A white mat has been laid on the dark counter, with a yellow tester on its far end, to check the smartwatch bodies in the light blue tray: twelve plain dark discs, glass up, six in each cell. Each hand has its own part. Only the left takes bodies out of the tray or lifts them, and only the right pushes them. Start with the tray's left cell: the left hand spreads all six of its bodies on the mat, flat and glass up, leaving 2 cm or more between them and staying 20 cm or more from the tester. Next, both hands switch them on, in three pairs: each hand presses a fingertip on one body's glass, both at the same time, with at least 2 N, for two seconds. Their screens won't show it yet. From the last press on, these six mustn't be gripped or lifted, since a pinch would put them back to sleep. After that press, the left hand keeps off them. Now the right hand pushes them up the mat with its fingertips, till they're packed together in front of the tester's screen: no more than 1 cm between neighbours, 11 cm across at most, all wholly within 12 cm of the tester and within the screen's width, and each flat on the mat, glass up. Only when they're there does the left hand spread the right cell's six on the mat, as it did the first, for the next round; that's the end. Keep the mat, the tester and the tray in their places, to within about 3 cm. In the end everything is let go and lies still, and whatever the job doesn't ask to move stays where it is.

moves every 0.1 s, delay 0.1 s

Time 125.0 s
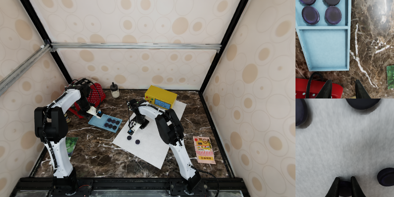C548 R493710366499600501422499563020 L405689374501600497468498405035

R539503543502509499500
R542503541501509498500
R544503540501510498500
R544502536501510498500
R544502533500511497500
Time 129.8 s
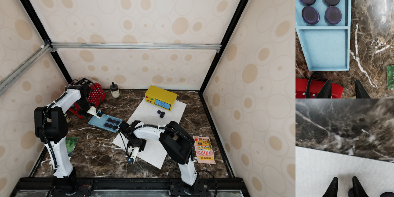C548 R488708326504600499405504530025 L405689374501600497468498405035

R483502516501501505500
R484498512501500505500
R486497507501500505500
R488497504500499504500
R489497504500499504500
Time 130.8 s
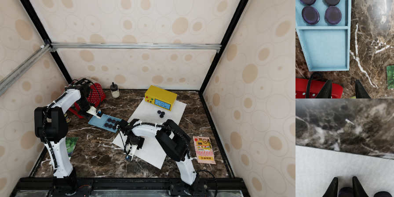C548 R485710330501600500405501531025 L405689374501600497468498405035

hold
hold
hold
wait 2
R504501506500501499494
R506501513500501499494
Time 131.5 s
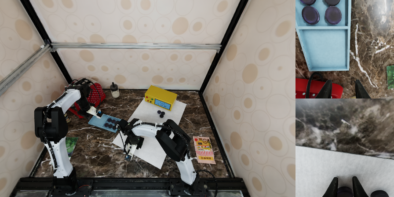C548 R484709330499600499405499531025 L405689374501600497468498405035

R508502522500502499500
R510502526500503499500
R514502534500506499500
R518501539500508499500
R522500545499510498500
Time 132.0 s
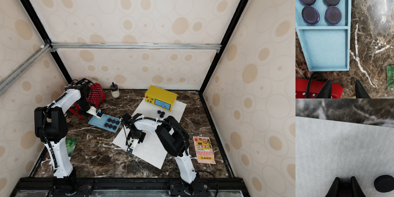C548 R487710341498600500407498537020 L405689374501600497468498405035

R524500547499511498500
R527501546498512498500
R529501543498513497500
R532501540497514497500
R533501540497514497500
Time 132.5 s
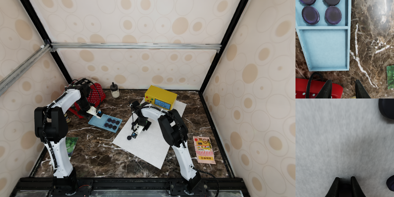C548 R496710363497600502416496553020 L405689374501600497468498405035

R537502537497516497500
R538502536497517497500
R539502533497518497500
R539503530496519497500
R535503522496517497500
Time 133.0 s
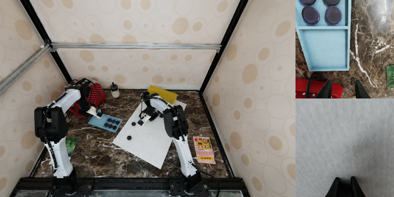C548 R509710383497600503429496570020 L405689374501600497468498405035

R531503516496515497500
R522503506496511497500
R515503501496508497500
R509502496496505497500
R505500495497503497500
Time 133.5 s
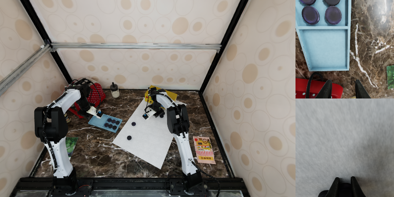C548 R519711391497600502439497579020 L405689374501600497468498405035

R504499494497503498500
R504497495498503498500
R504497496498503498500
R504498496498502498500
R504498496498502498500
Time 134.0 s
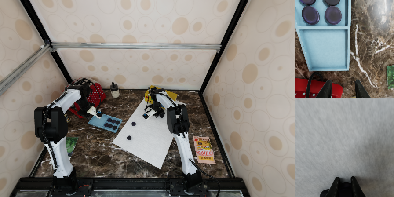C548 R519710390498600501440498580020 L405689374501600497468498405035

R503500496498502498500
R503500496498502498500
R503500496498502498500
R503501496499502498500
R503502497
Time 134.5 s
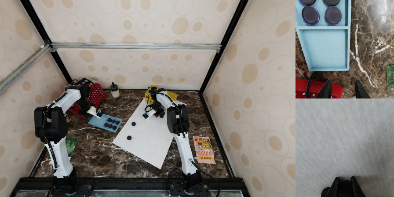C548 R519709390498600500440499580020 L405689374501600497468498405035

R502502498
R502502498
R501502498
R501502498
hold
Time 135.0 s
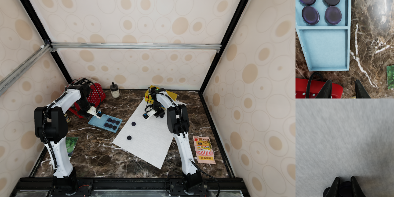C548 R520710389500600500442500581020 L405689374501600497468498405035

hold
R499498501
R498498502
R498498502
R498498502
R499486502
R499474502
R493460498
R488451493501499501500
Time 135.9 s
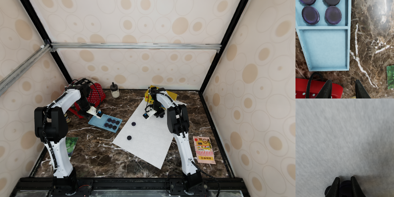C548 R520709389500600499442501581020 L405689374501600497468498405035

R466463475501497500506
R443474459501495500506
R419488444503492500500
R407497442506492502500
R411505449508495503500
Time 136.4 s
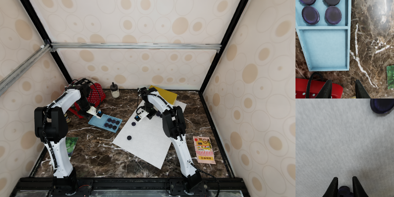C548 R506701380501600499437502578025 L405689374501600497468498405035

R418508459509498504500
R443504477508501504500
R464503489506503503500
R484508505504504502500
R493513514503503501500
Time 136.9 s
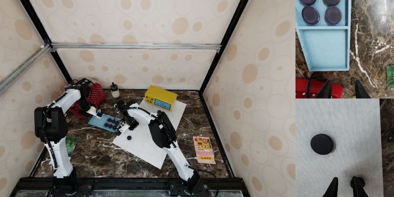C548 R475704360499600505429496571025 L405689374501600497468498405035

R493515517
R493513520
R494508520
R495504518
R497502512
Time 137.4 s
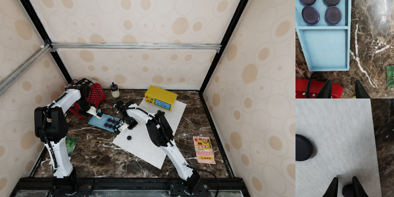C548 R474709364500600507431495572025 L405689374501600497468498405035

R499501506
R501501502
R501501502
R501501502
R501501502
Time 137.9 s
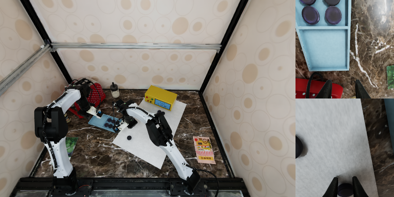C548 R473709367499600508431493572025 L405689374501600497468498405035

R501501502
R501502501
hold
hold
hold
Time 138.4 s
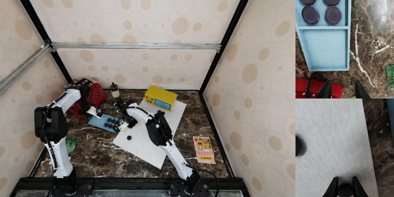C548 R473709367499600508431494572025 L405689374501600497468498405035

hold
R503500502500500500494
R506500505500500500494
R514501512500501500500
R520502519500502500500
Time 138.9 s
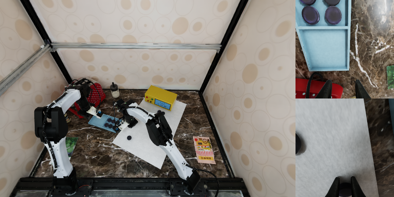C548 R473710368499600508431494572020 L405689374501600497468498405035

R529502528501505500500
R536502534502506501500
R541501538503508501500
R543500541503509501500
R545500540504509501500
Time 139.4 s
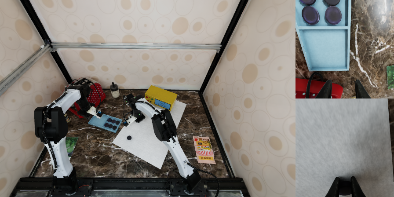C548 R488710380500600509438493578020 L405689374501600497468498405035

R544500539504509501500
R544500535504510501500
R543500534505510501500
R536500528504509501500
R530500524504508501500
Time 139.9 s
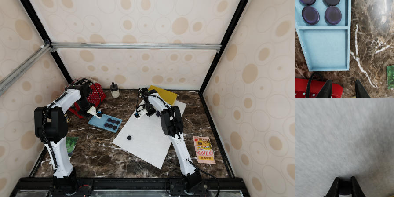C548 R506710393501599511449491586020 L405689374501600497468498405035

R519500518504505501500
R511500512503503501500
R503500508503502501500
R499500505
R498499504
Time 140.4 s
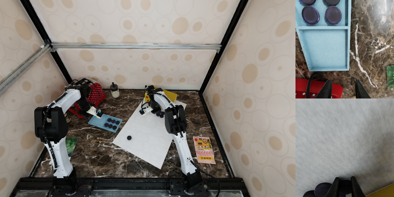C548 R516710399501599514456488589020 L405689374501600497468498405035

R498498504
R498498503
R498498503
R498498503
R498498503
R498498503
R498498503
R498498503
R499498502
R499498501
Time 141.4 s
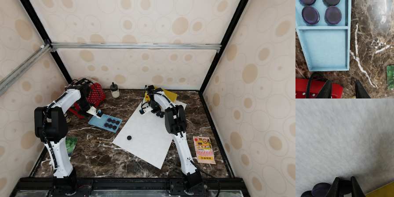C548 R516710400501599515457487589020 L405689374501600497468498405035

hold
hold
hold
R500487500
R500475500
R497463494499498500500
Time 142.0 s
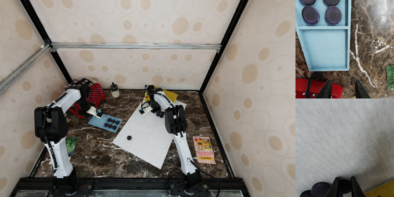C548 R516708400501599516457486589020 L405689374501600497468498405035

R495459486498497499500
R483473461494491498506
R470483440493485497506
R455486420493478498500
R444484418496474500500
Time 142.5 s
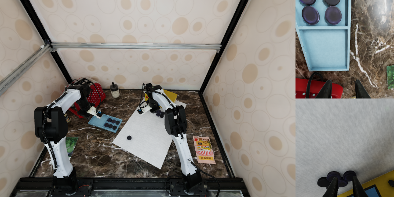C548 R513701394502599512453490588025 L405689374501600497468498405035

R442486421498473501500
R444491423497474502500
R447501421496474502500
R448508419495474502500
R451512422495476502500
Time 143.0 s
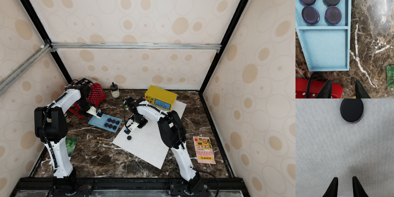C548 R488700358502600505424498565025 L405689374501600497468498405035

R453513427495478502500
R466509448496484503500
R479506466496490503500
R490508487497495502500
R497512500497498501500
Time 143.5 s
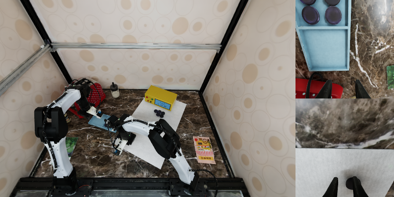C548 R472705335500600502410499545025 L405689374501600497468498405035

R497515505497499500500
R496517508497499499500
R496514510497498500500
R496508509497498500500
R498504504497498500500
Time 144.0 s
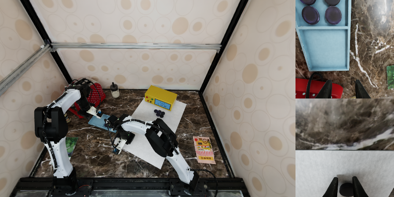C548 R470709338500600502411499545025 L405689374501600497468498405035

R499503500497498500500
R503504496496497499500
R504505495496497499500
R504505495496498499500
R504505495496498499500
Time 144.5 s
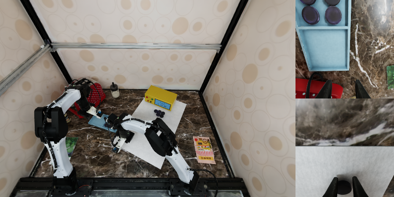C548 R469708340499600503411498545025 L405689374501600497468498405035

R504505495496498499500
R504504496497499498500
R504503497
R503502498
hold
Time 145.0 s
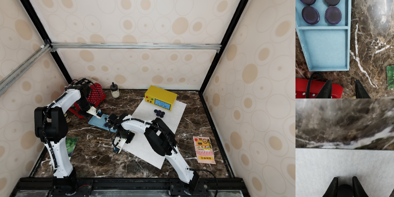C548 R469710339500600500410500544025 L405689374501600497468498405035

hold
hold
R501499503500500500494
R502500507500500500494
R507500516501502500500
R509501525501503501500
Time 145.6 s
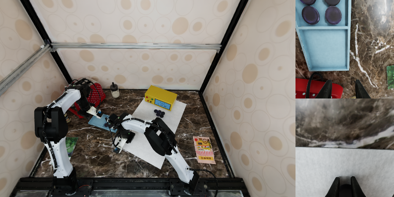C548 R470710339500600499410501543020 L405689374501600497468498405035

R514500536502506501500
R518499544503508501500
R523499549503510500500
R526499551503512500500
R529499551504513499500
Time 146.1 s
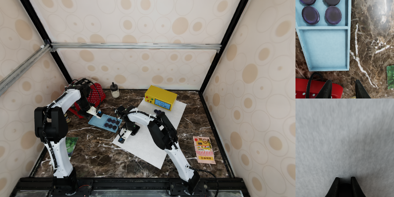C548 R478711355499600500416499554020 L405689374501600497468498405035

R532499549504514499500
R535500547504514499500
R537500547503515498500
R539499546504517498500
R541500544504518499500
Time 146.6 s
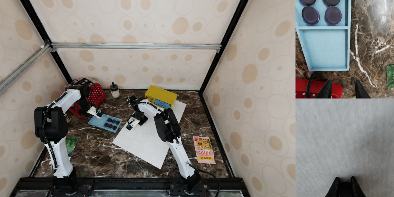C548 R491710374498600503428496569020 L405689374501600497468498405035

R542500538503519499500
R542500537503519499500
R536500531503517499500
R531500525503515499500
R522501516502511498500
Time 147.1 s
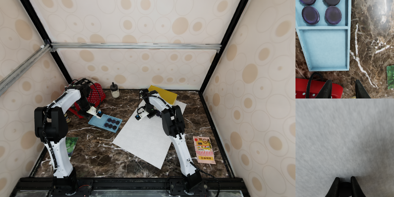C548 R508710389498600506445494583020 L405689374501600497468498405035

R514500512502508498500
R507500508502505498500
R503499505502504498500
R502497505502503498500
R502496505502503498500
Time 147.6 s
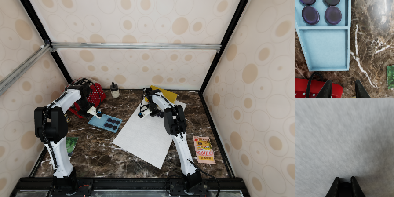C548 R512710391498600506450494586020 L405689374501600497468498405035

R502496505502503498500
R502497504502503498500
R502498504502503498500
R502499504502503498500
R502499504502502499500
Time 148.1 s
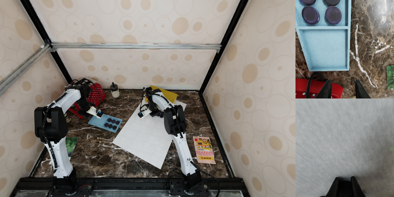C548 R512710391499600506450494587020 L405689374501600497468498405035

R501499504
R501499503
R500499503
R500500503
R499500503
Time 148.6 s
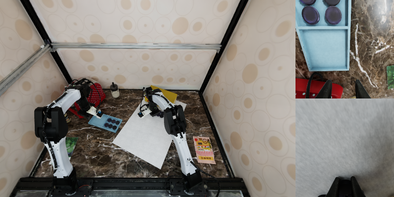C548 R513710392500600507452494588020 L405689374501600497468498405035

R499500502
hold
hold
hold
hold
